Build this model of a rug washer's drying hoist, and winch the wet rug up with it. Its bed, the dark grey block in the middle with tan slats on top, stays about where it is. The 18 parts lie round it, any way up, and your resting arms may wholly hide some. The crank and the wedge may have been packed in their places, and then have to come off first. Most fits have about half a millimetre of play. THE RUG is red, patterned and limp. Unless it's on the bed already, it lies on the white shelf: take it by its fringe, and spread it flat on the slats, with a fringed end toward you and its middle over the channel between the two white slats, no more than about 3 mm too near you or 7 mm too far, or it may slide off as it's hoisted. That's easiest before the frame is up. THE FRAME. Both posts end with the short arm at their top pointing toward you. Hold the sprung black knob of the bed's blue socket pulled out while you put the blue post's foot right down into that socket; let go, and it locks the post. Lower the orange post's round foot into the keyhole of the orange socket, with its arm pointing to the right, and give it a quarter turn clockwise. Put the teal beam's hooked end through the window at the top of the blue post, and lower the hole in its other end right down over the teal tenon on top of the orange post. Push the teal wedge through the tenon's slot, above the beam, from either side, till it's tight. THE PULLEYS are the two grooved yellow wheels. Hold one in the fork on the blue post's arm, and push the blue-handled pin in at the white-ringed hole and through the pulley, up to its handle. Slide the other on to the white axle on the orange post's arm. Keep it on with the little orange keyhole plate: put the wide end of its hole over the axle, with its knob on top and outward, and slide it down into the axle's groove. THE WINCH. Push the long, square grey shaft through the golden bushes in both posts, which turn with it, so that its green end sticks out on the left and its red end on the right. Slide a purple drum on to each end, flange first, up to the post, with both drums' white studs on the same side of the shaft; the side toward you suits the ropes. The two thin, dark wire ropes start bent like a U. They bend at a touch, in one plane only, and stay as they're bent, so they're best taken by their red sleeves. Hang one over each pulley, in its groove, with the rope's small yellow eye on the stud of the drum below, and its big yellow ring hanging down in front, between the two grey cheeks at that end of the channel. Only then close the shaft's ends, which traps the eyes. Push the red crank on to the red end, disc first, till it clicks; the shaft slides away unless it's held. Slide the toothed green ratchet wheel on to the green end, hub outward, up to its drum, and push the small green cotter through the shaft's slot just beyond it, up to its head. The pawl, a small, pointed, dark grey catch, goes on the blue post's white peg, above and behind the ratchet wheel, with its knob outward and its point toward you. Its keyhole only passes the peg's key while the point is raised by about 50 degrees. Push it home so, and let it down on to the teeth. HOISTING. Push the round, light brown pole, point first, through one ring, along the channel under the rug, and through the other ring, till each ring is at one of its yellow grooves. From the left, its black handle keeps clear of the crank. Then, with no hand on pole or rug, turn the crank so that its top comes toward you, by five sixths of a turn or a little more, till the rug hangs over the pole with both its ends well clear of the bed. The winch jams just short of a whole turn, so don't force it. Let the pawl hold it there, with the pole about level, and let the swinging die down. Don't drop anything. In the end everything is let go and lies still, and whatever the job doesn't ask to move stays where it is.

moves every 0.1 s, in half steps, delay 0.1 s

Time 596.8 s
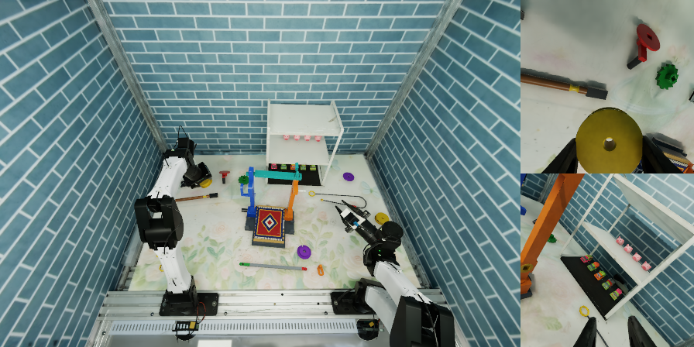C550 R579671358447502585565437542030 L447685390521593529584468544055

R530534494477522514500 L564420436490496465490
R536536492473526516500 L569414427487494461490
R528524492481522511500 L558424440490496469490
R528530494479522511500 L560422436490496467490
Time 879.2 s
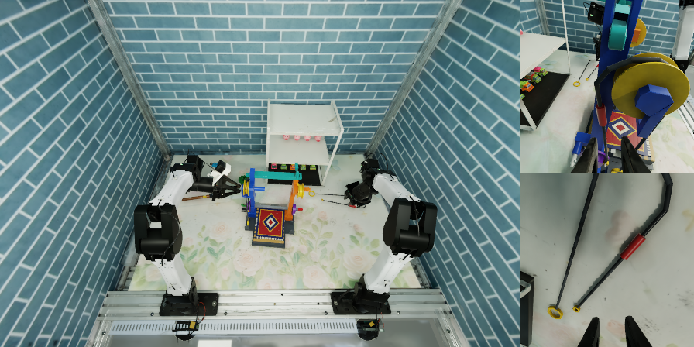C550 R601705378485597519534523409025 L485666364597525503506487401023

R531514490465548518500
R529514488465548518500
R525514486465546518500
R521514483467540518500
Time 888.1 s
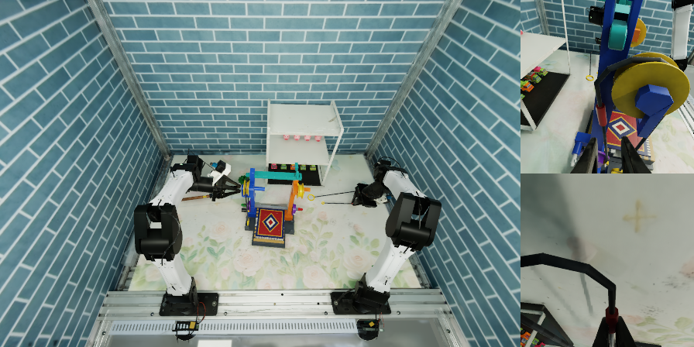C550 R606704375472595512501513401008 L485666364597525503506487401023

R472454504546454501493
R472452502548452501493
R470450500548452501493
R468450502548452501493
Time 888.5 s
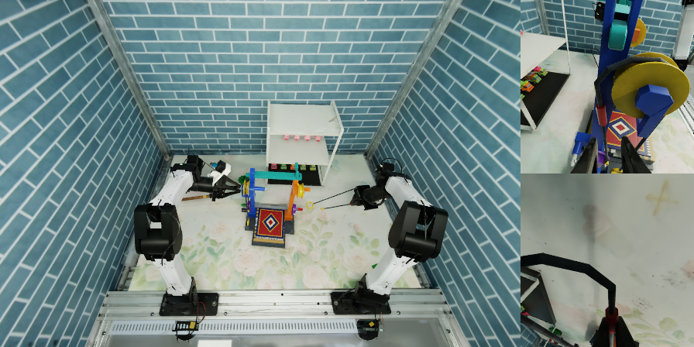C550 R602700372468592522522529407008 L485666364597525503506487401023

R470450502548454501493
R470450502550454503493
R468452500550454503493 L494486494496496502500
R468450500550454501493 L487472491492494505500
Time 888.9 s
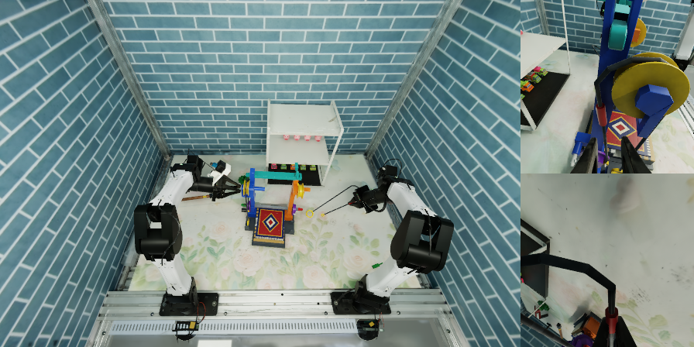C550 R598696370463588530540545420008 L485666364597525503506487401023

R466448502552454501493 L485460479501496514500
R464448504552454501493 L486448469512498523500
R462450503552454501493 L489440457522504533500
R460450503552454501493 L493442450531506540500
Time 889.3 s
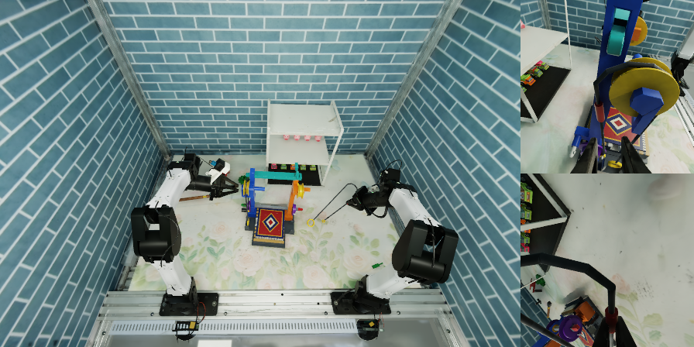C550 R594692368456582537555557439008 L482663363595531504509486401023

R458450501554454500493 L495450448533508544500
R456448503554454500493 L494462446533508546500
R454448503554452500493 L501474448533510544500
R452448503554452500493 L501482452535512544500
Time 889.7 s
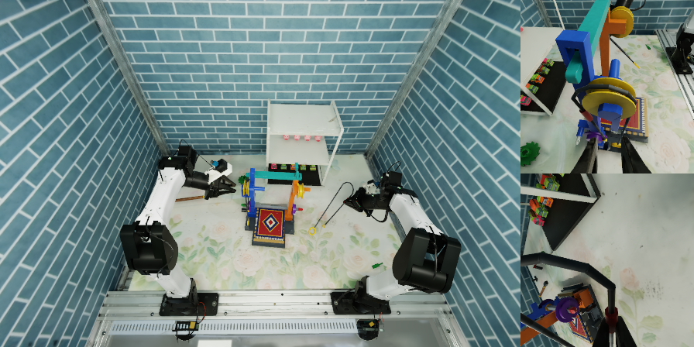C550 R590689367449575542565566462008 L481656357587548508507504400023

R448450501556452500493 L503494456539512541500
R444450500556452500493 L505500462543512541500
R442448500556452500493 L510516463545514537500
R442446502558454500493 L514532471546516535500
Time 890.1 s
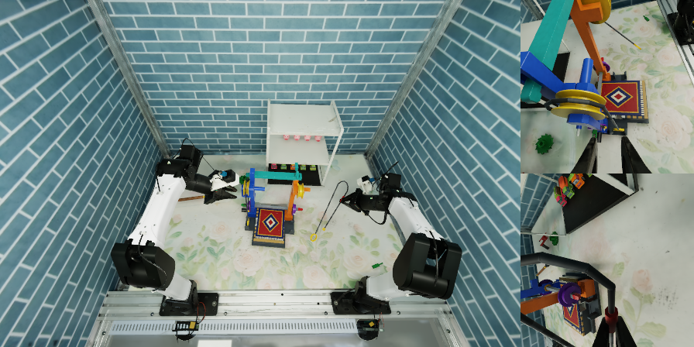C550 R585686367441568544571569488008 L482655350577562511498520402023

R440448500558454500493 L519546483550516531500
R440448498558454500493 L522552493554516528500
R442446498558454502493 L528550498560514524500
R442446498558454502493 L530546506564514522500
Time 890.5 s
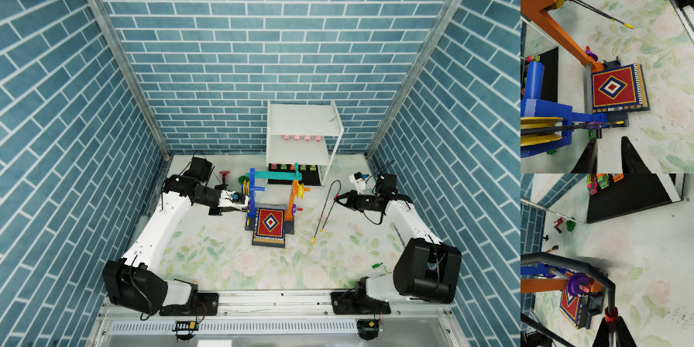C550 R578682367434560545572567516008 L485664344568571515483536408023

R442448496556454502493 L537546514567514516500
R439448494556452500493 L542544521569512511500
R441446494556452502493 L548542529571510507500
R443446492558454502493 L557534536575510505500
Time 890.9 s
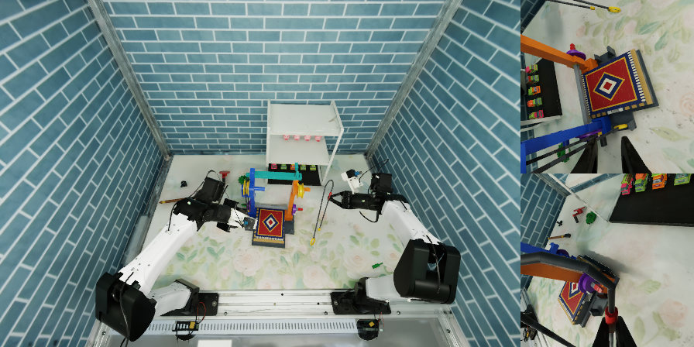C550 R571679367426553542568560543008 L490677340563573524469553421023

R443446494558454502493 L563524546576506501500
R443444494558454502493 L570516553578504497500
R443446494556454504493 L576504561578500493500
R446444496554454504493 L581496569578498491500
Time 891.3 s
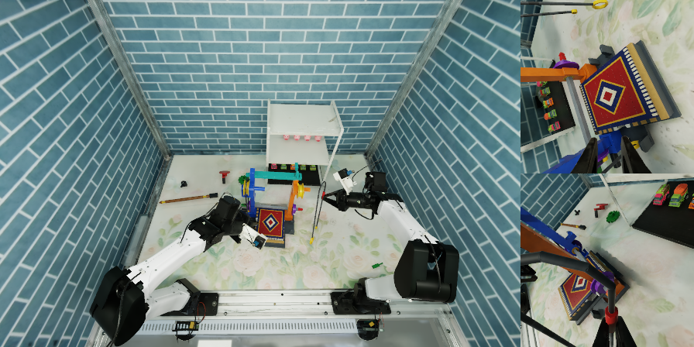C550 R564676366420547536558548566008 L499690342562569538459569441023

R460450501546464505493 L562480562561494488500
R462452501542466505493 L558472560559494486500
R464454496538468505493 L558466556557494484500
R462456495536468506493 L561474548555496486500
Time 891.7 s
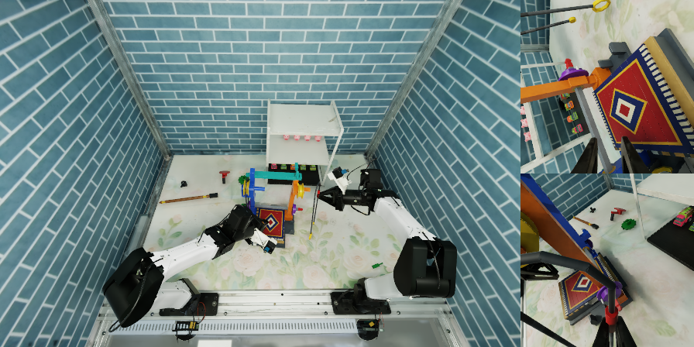C550 R559673366415543531547534581008 L508695348563559551458581459023

R469462492529474508493 L543474537543496487500
R473464492525478508493 L534462536539494485500
R475466492523478509493 L532458532537496483500
R475466492523480509493 L534468526533496488500
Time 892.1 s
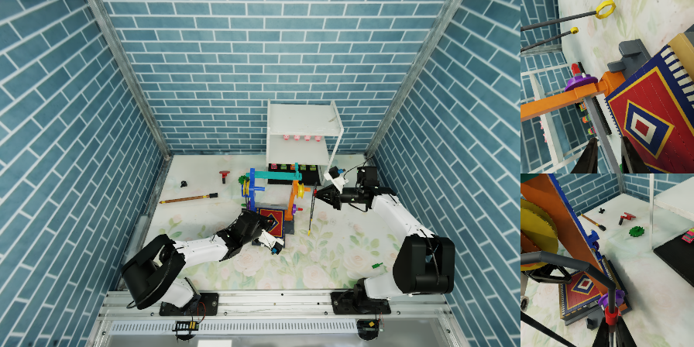C550 R555671366413541527540525588008 L515697353563550559458586472023

R476466494521480509493 L529476520529498490500
R477468491519482509493 L523472518527496488500
R480468493517482509493 L521470517525496488500
R482468493515484509493 L521472515523498488500
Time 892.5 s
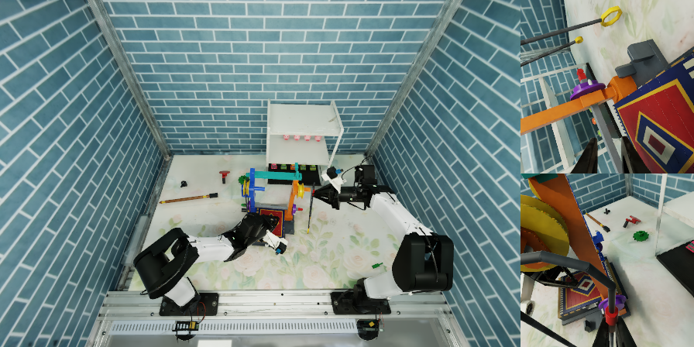C550 R553670366412541525535519592008 L519698355564544563458589480023

R482468493515484509493 L521474513523498490500
R481468491513486509493 L517474513521498491500
R483470491511488511493 L513472509517498489500
R485472493509488511493 L509468507515496489500
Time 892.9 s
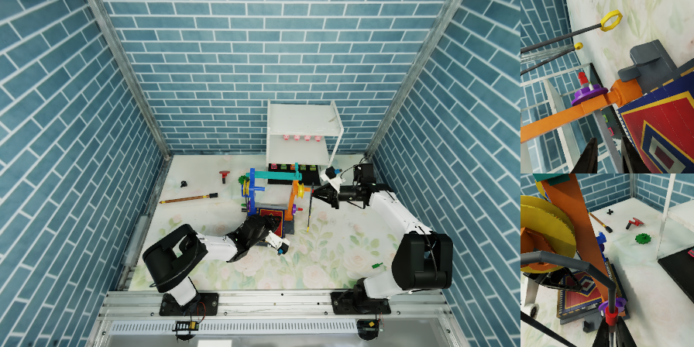C550 R552669366411540523532516594008 L521699356565541565458590485023

R488472495509490511493 L506468506513496489500
R488472495509490509493 L506474504511498491500
R488472495509492509493 L504476504509498491500
R490476495507492510493 L502480504508498493500
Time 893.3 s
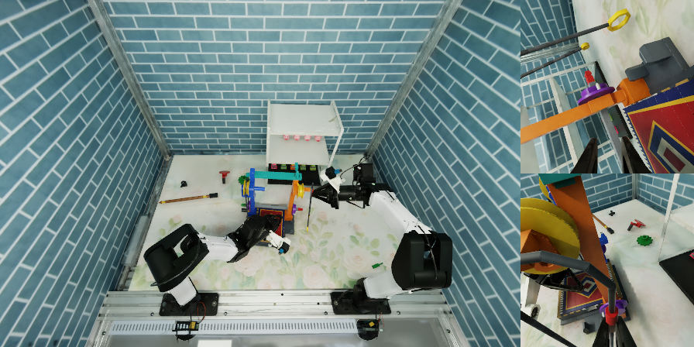C550 R552669366411539522530515594008 L522697357565537566460591488023

R494482496505494508493 L502486502506498496500
R496488498504496504493 L502492500
R498492500 L500496500
hold
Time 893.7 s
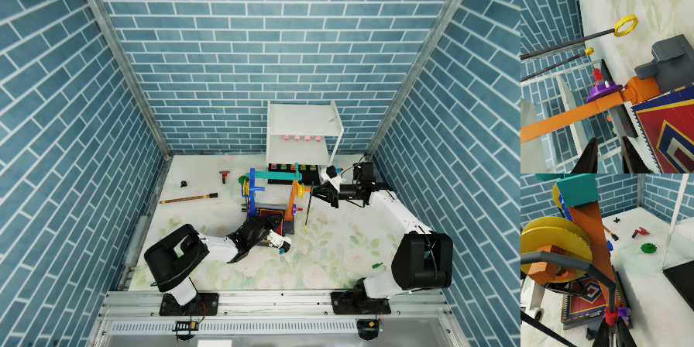C550 R551666366409535520526514596008 L522695357566533568463592491023

hold
hold
R488500501500498500493
R474500502500496500493
R464498502500494500493
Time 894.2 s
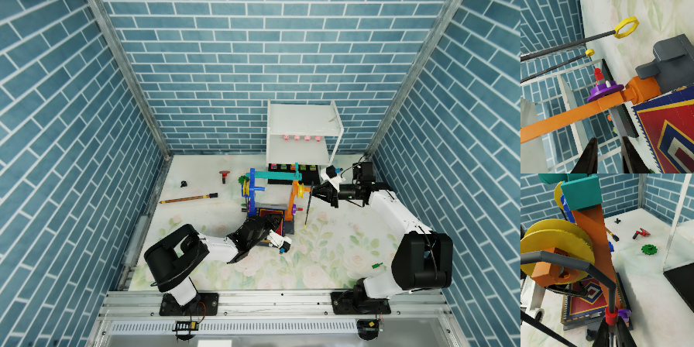C550 R549665365408535519525513596008 L522695357566533568463592491023

R464498506500496500493
R479502509
R483502513498500500493
R485504513
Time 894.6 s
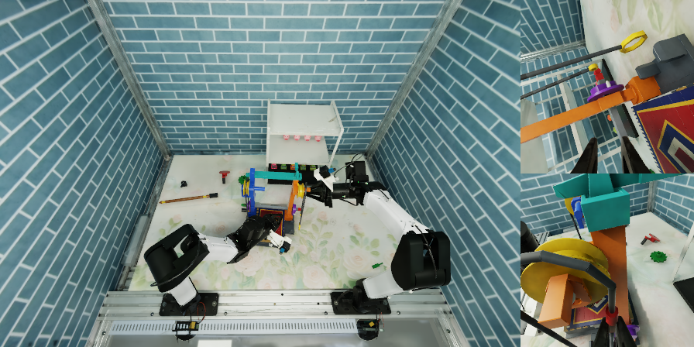C550 R544664364407533515520512597008 L522695357566533568463592491023

R481506513498500498493
R485504511
R493504513
R499506512
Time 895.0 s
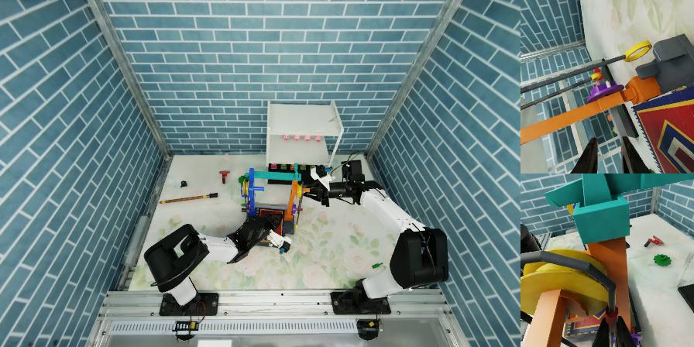C550 R540664365406533512517512598008 L522695357566533568463592491023

R501512512
R501518510
R503522510498504498493
R502528506
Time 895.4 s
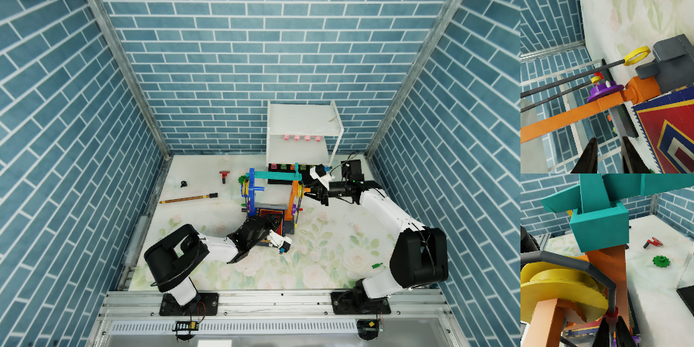C550 R540664365406532513517512598008 L522695357565533568463592491023

R502528504496504498493
R502528502494504498493
R504524500494504498493
R504522500494504498493
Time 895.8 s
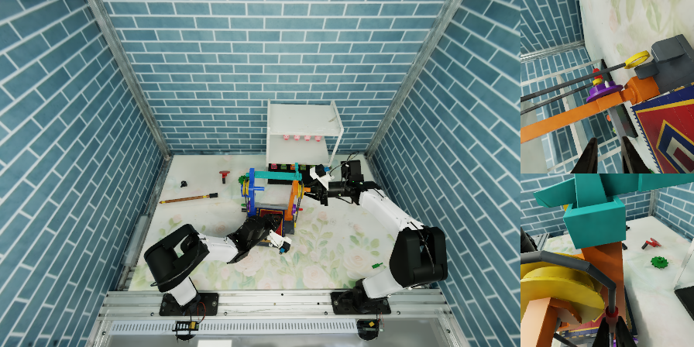C550 R540665366406532514518510598008 L522695357565534568462592491023

R504524498494504496493
R504522498494504496493
R504518500494504496493
R502510502
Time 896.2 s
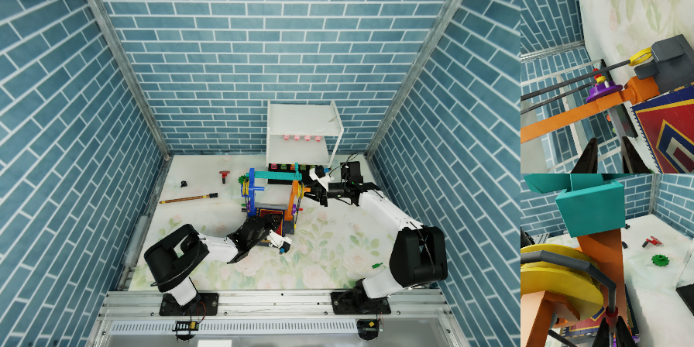C550 R540666366406532514518512598008 L522695357565534568462592491023

R502506502
R502504502
hold
hold
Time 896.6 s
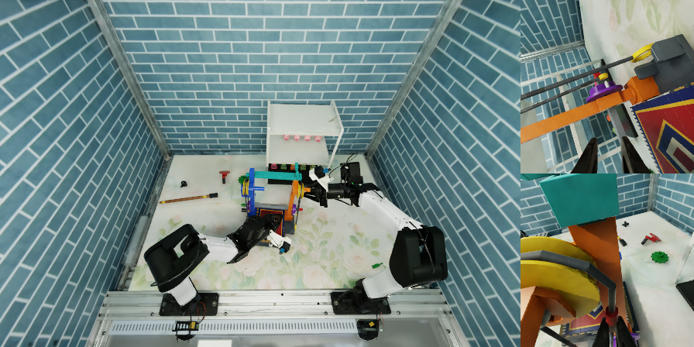C550 R540667366407533514520513597008 L522695357565534568462592491023

hold
L498494506487494493500
L499490514475486488500
L499482520467480480500
L502470526462476476500
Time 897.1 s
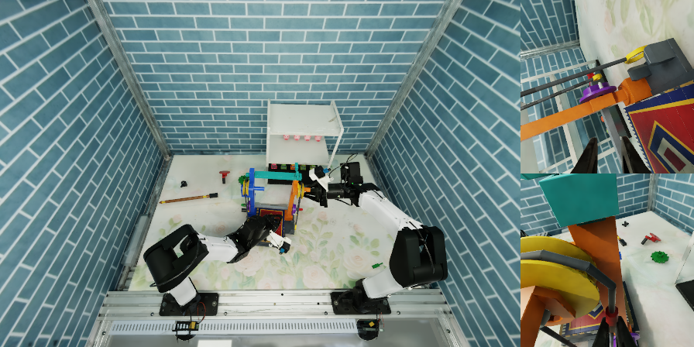C550 R540667366407533514520513597008 L522696357564538567463592484023

L498468528460472475500
L494476526456470475500
L492482525456470475500
L490484525454470477500
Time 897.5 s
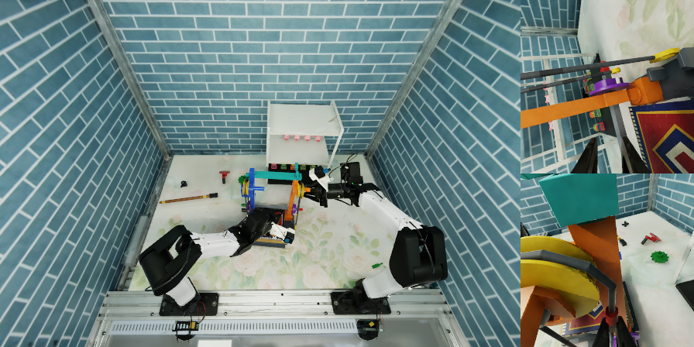C550 R540667366407533514520513597008 L522693359560543567476590464023

L492480525454472477500
L494476524456472475500
L495480514469478480500
L498488504479488485500
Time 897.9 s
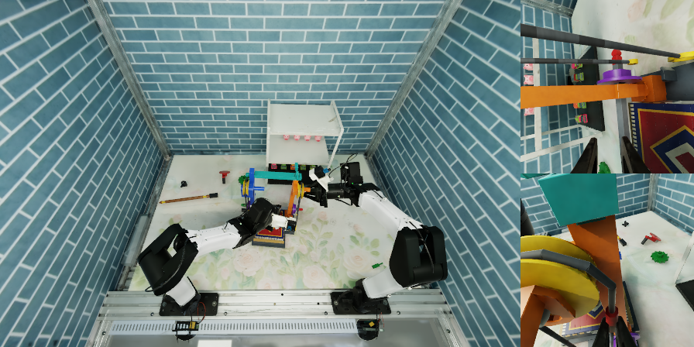C550 R540667366407533514520513597008 L521692363555551566490583445023

L500492500487494491500
L502484502493496490500
L504480504495498490500
L506476506497498492500
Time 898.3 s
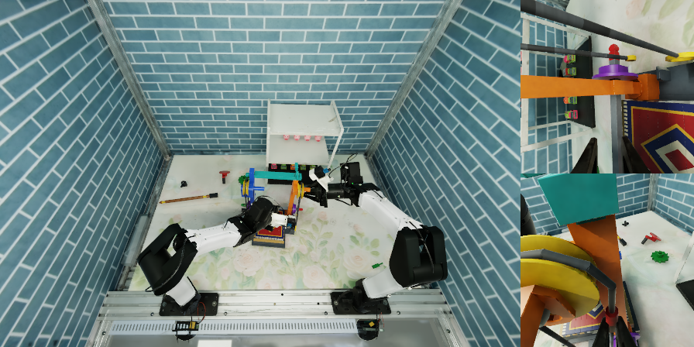C550 R540667366407533514520513597008 L520694362553555564493579439023

L506476506499500492500
L506480506502500494500
L502492502
hold
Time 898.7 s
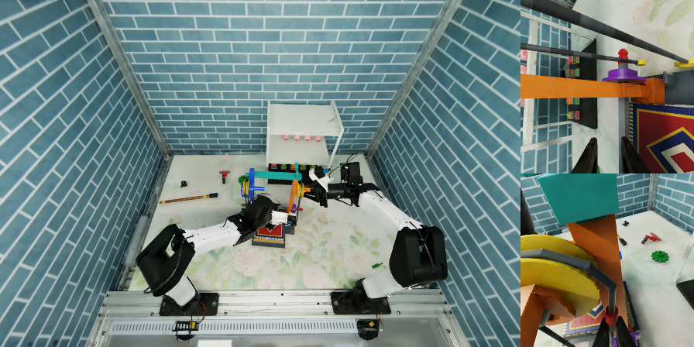C550 R540667366407533514520514597008 L521691362555554564496578438023

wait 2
R498500500502498502493
hold
R498498500500500504493
R498496500
R498496498
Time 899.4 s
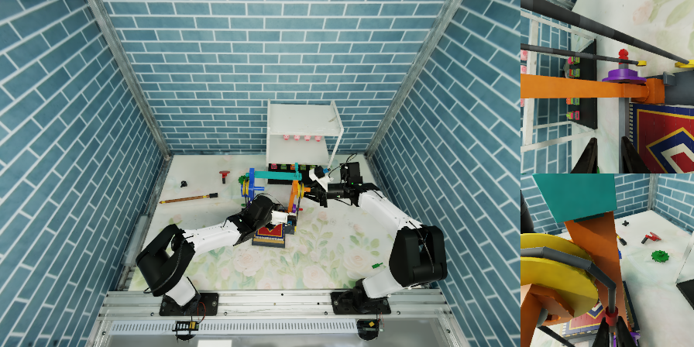C550 R540668366407533514520514597008 L521691362555554564496578438023

R498498496
R498498494
R500496496
R500496496
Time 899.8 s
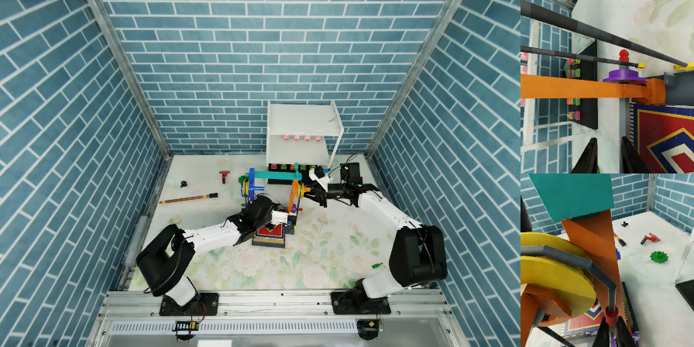C550 R540668366407533515520514597008 L521691363555553564497578438023

R500496496
R500496496
R500496496
R500494498
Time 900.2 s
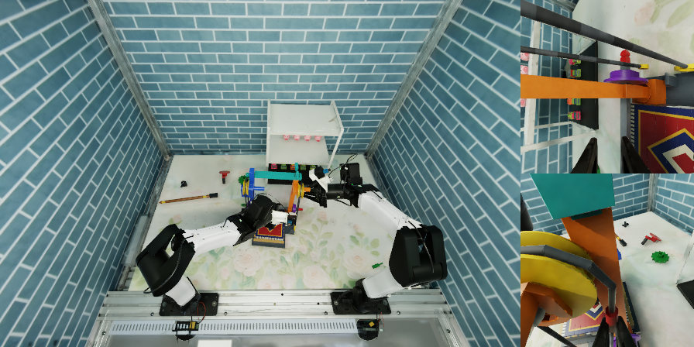C550 R540668366406532514520514597008 L521690363555553564497579438023

R500494498
R500494498
R500496498
hold
hold
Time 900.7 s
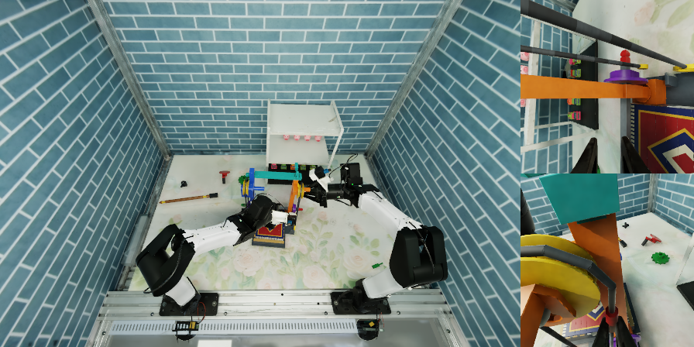C550 R540667366406532514519514597008 L521690363555553565497579438023

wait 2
R498500500
R498500500500500502493
R498500502
R496500500500498504493
R496500502
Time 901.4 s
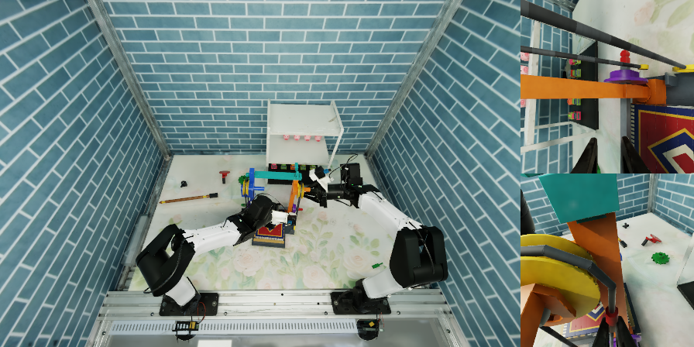C550 R540667366406531514520514597008 L521690363555553565497579438023

R496500500
R496502500
R498504500
R498506500
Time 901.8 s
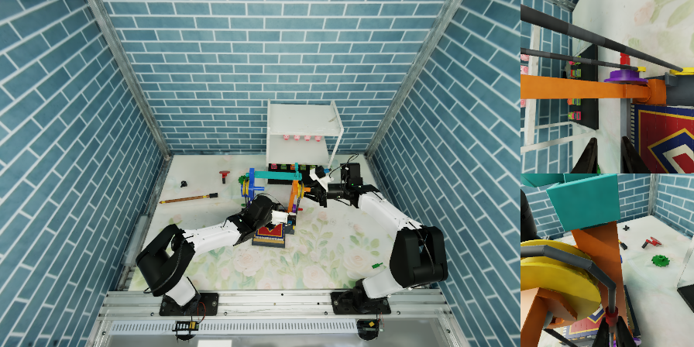C550 R540667366406530514519513597008 L521690363555553565497579438023

R498506500
R498506500
R498504500
R498504502
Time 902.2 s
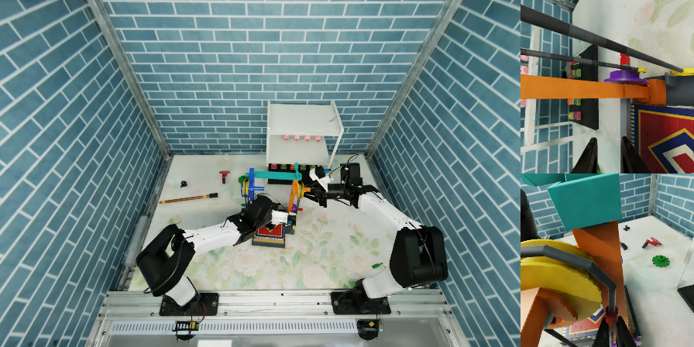C550 R540667366406530514519513597008 L521691363555553564496579438023

R500504502
R500504502
R500504502
hold
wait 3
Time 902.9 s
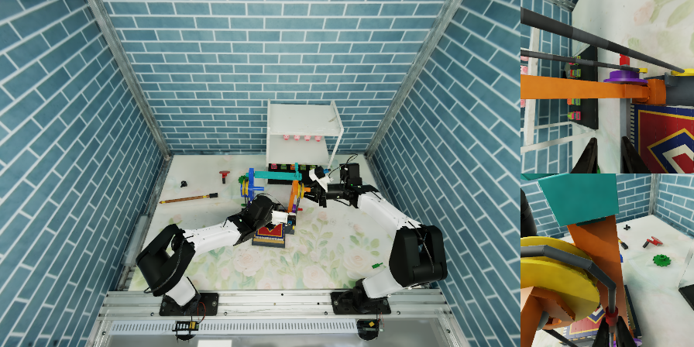C550 R539667366406530514518514597008 L521691363555553564496579438023

hold
R500500500502500502493
R498500500502500504493
hold
R496498500500500506493
R496496500
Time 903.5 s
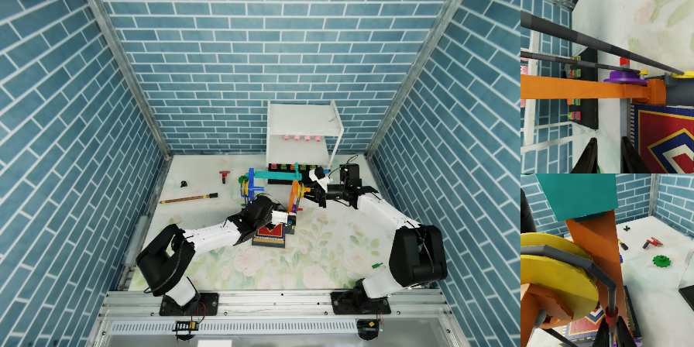C550 R539668366405529514518514597008 L521691363555553564496579438023

R496498500
R498498498
R498498498
hold
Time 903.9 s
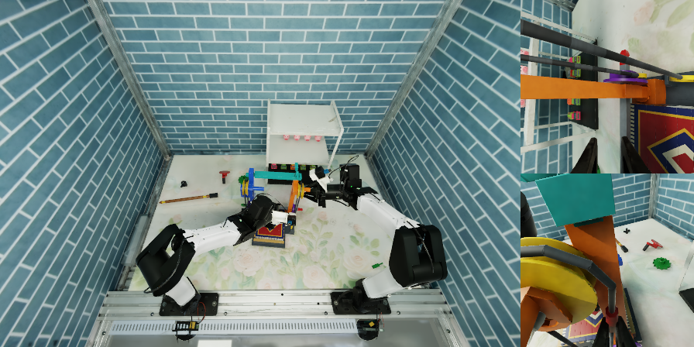C550 R539667366405527514518514597008 L521691363555553564496579438023

hold
hold
hold
hold
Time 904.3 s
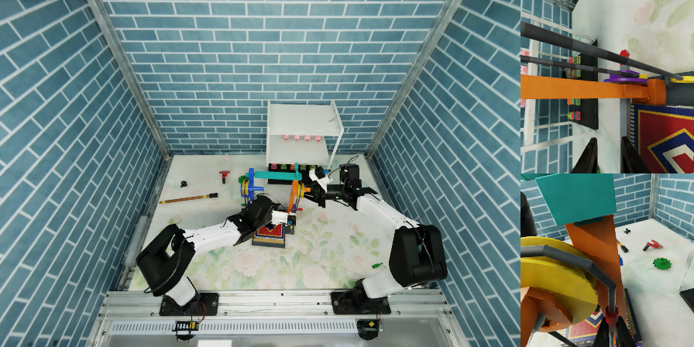C550 R539668366405527514518514597008 L521691363555553564496579438023

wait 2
R500498500500500500516
R500498500500500500516
R500498500502500500513
hold
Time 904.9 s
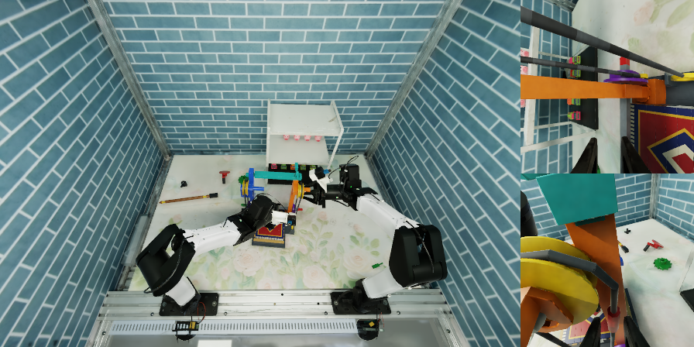C550 R539668366405527514518514597023 L521691363555553564496579438023

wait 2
R512496499
R522494497
R530492496
R526490496
